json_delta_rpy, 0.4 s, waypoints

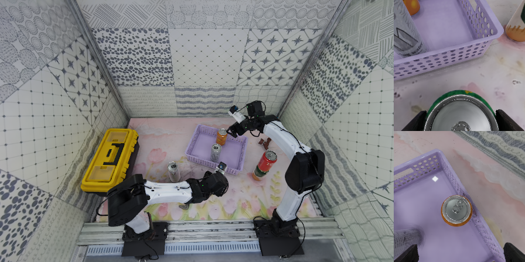R 468 -145 204, 50 42 -75, 65 -76 1, 82. L 205 -45 107, 57 -46 -68, -61 -79 2, 65. Camera -117 76 891, 63 -2 -77, -2 -100 1

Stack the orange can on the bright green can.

{"right": {"position": {"x": 11.0, "y": 12.9, "z": -28.0}, "rotation": {"roll": -0.8, "pitch": 2.2, "yaw": 0.3}, "grip": 0.95}, "left": {"position": {"x": -0.5, "y": 5.7, "z": -6.2}, "rotation": {"roll": 1.4, "pitch": -0.2, "yaw": 0.6}, "grip": 0.95}}
